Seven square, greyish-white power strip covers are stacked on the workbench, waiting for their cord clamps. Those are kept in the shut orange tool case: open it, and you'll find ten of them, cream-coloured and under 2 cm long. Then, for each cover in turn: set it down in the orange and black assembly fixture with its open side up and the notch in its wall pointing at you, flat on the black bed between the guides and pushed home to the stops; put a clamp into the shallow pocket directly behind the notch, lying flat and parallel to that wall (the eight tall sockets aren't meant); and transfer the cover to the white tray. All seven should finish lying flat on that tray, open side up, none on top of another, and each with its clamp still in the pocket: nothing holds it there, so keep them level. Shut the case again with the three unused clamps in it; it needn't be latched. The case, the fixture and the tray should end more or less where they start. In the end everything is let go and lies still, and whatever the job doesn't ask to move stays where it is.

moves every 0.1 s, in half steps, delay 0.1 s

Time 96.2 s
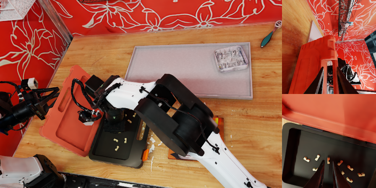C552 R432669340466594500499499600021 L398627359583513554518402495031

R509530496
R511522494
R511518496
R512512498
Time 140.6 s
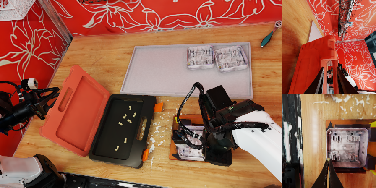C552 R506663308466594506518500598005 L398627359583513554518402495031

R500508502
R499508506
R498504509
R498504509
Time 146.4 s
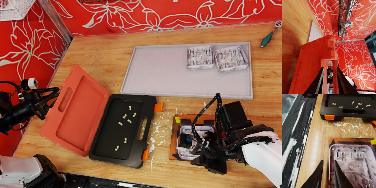C552 R496667308431571512516500599027 L398627359583513554518402495031

R500500500500500500483
R500500502500500500483
R500502500498500498481
R502502498498500498489
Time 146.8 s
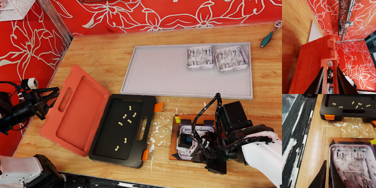C552 R496667308431571512516500599007 L398627359583513554518402495031

R501500496
R503498493496500499500
R502492487493502497500
R501486484491502498499
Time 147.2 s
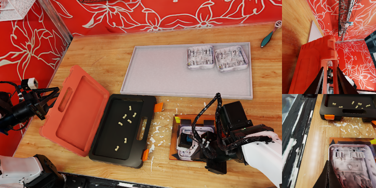C552 R496667308431571512516500599002 L398627359583513554518402495031

R500474480493502497499
R500466478493502497499
R500454482493502497499
R499448486495502497499
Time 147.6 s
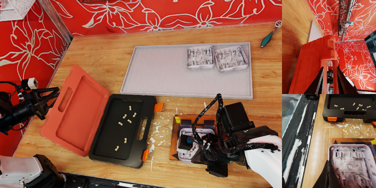C552 R496664305430571511517501599002 L398627359583513554518402495031

R502446498
R501448504499504496499
R498454529501512496499
R496458552505522497499
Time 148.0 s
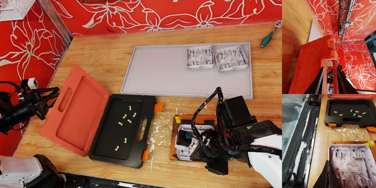C552 R496656305430571512518501598002 L398627359583513554518402495031

R485464599506544499499
R475466640508566500499
R466470676511582502499
R462466701515594503499
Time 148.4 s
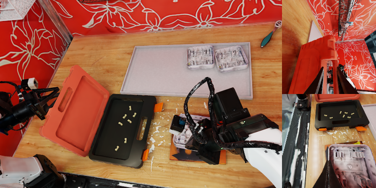C552 R493654314434572521534504594002 L398627359583513554518402495031

R465464715517600503499
R470464718517602503499
R477468715516602501499
R480470708515600501499
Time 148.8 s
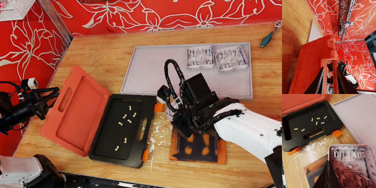C552 R486656340450576542567503574002 L398627359583513554518402495031

R487476702514600499499
R492474695514598497499
R491468693516596497499
R494470687516592497499
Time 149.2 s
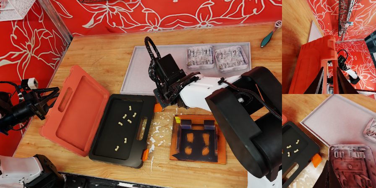C552 R481657369475577558592501539002 L398627359583513554518402495031

R497478660511578496499
R500488633509566494499
R499496606505542495499
R496502593505522495499
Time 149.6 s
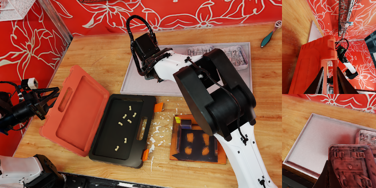C552 R476656395495575566600500507002 L398627359583513554518402495031

R500508584503512495499
R504512583503510493499
R507514586503510493499
R505514585503508493499
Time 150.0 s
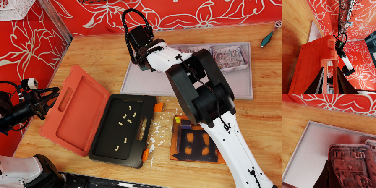C552 R473659408498575566600500503002 L398627359583513554518402495031

R499508578505506495499
R498498570509506496499
R503494544507504496499
R506494521505504495499
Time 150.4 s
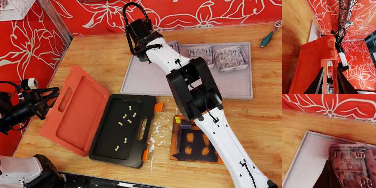C552 R472661421499573568600501501002 L398627359583513554518402495031

R509494506503504495499
R508490509505504495499
R506488511507504496499
R507486513509506496499
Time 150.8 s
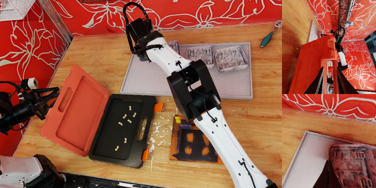C552 R472661421499575567600500501002 L398627359583513554518402495031

R505488513509506496499
R505488513508504498499
R502490512508504498499
R501496506
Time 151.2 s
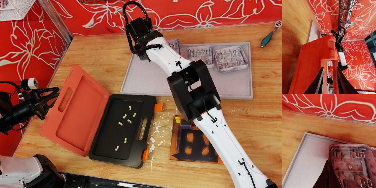C552 R473660422501573568600499500002 L398627359583513554518402495031

R501498504
hold
R500506498
R499508496
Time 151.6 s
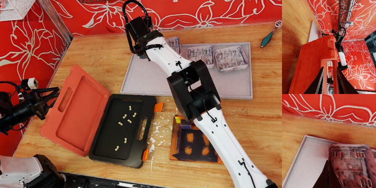C552 R473659424502571570600499498002 L398627359583513554518402495031

R499508496
R502506498
hold
hold
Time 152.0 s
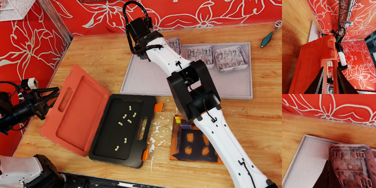C552 R473660423502572570600499498002 L398627359583513554518402495031

R498512498496500503499
R498522498
R496530499
R494536501
R496538501
R496538499
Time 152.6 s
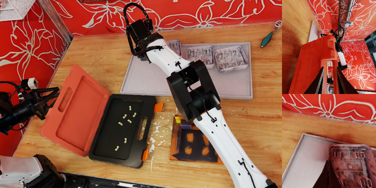C552 R473663423502572569600498498002 L398627359583513554518402495031

R497532496496500503499
R496520499
R495506503
R494504501
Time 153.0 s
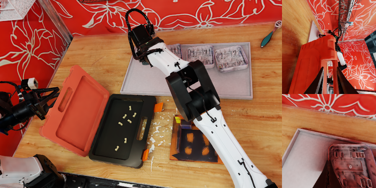C552 R473668422503574568600497498002 L398627359583513554518402495031

R494502501
R494500501
R496500501
R496498501
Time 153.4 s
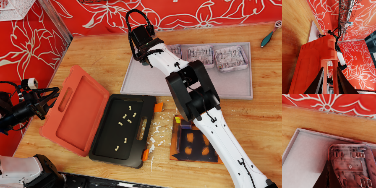C552 R473668423503573568600497498002 L398627359583513554518402495031

R496500501
R496498499
hold
hold
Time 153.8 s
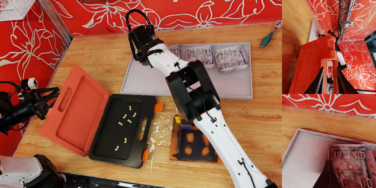C552 R473669423502573568600499498002 L398627359583513554518402495031

hold
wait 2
R500498498498500498515
R500498498498500498515
R502498498498500498515
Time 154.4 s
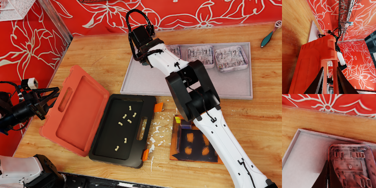C552 R473669423502573568600499498010 L398627359583513554518402495031

R502500498498500498505
R503500495
R503498495
R503488495497500496500
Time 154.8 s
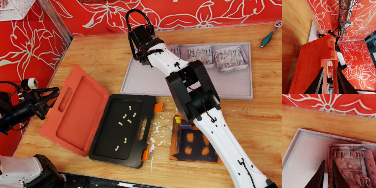C552 R473668422502574568600499498019 L398627359583513554518402495031

R503480495
R503468495
R505466495497500496500
R507464493495500497500
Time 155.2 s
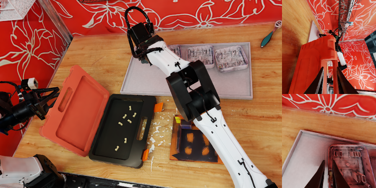C552 R473665422502574567600499498019 L398627359583513554518402495031

R507458493495500497500
R513460491495506497500
R518468488493510497500
R549484458485534499500
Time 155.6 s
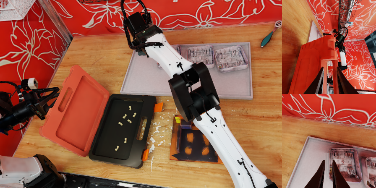C552 R472653423501572570600501498019 L398627359583513554518402495031

R579494427480558500500
R608490397474576501500
R619446389480584504500
R618410397494588509505
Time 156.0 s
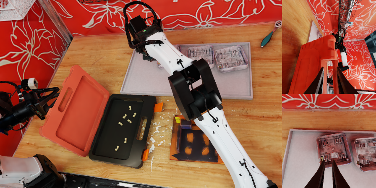C552 R482658412517582555597497474019 L398627359583513554518402495031

R622414396496592513505
R634444382495598517500
R638466371494600524500
R642478362495602525500
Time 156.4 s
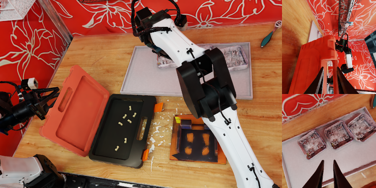C552 R499648396531586541577503436024 L398627359583513554518402495031

R638474365497602527500
R630472366500602529506
R624476363498600529506
R621482360493598528505
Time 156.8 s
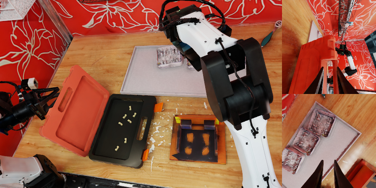C552 R521646377535591521534508406028 L398627359583513554518402495031

R618484356491596528500
R616486357489594529500
R614488353490594531500
R609488358489590529500
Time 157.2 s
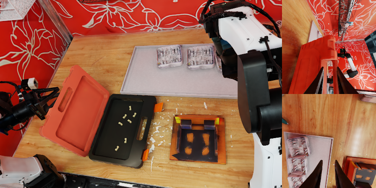C552 R543645358526596503482508402031 L398627359583513554518402495031

R605490361489586529500
R590494378497574525505
R577498393502566520505
R566498401505560517500
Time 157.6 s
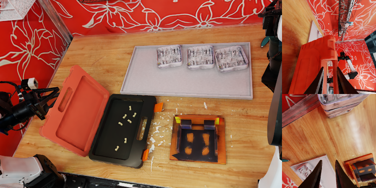C552 R564644340512599495438503421034 L398627359583513554518402495031

R564498410509556515500
R564500410511556514500
R566502410511556512500
R548502423506544511500
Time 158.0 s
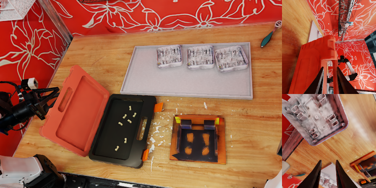C552 R577644326503600498415502447035 L398627359583513554518402495031

R533500438502532508500
R509500462499516506500
R491500475499506504500
R484500483
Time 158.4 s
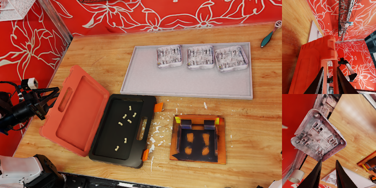C552 R586644318501600501407501463035 L398627359583513554518402495031

R485498485
R485496485
R485496485
R487498486
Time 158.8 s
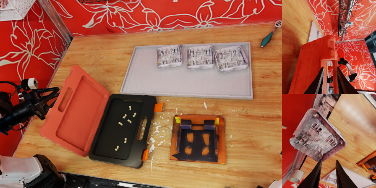C552 R585644318500600502407501463035 L398627359583513554518402495031

R489500488
R492502489495500503500
R494502491
R497500495
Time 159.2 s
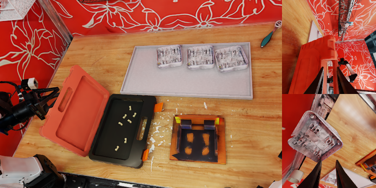C552 R584644317499600501407500463035 L398627359583513554518402495031

hold
hold
hold
hold
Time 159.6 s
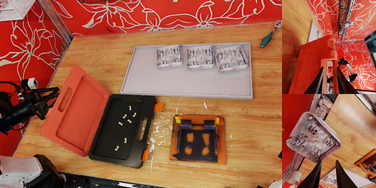C552 R583644316499600500407499463035 L398627359583513554518402495031

R505512507502502498500
R509526515503504495500
R509534515
R511536514503500495500
R508534511502498498500
R504536507500498500500
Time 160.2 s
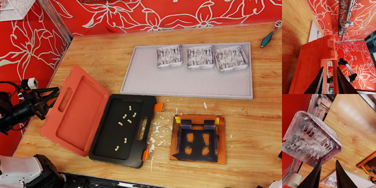C552 R583648316499600500406499465035 L398627359583513554518402495031

R504528507
R506522509
R506514511
R506512509
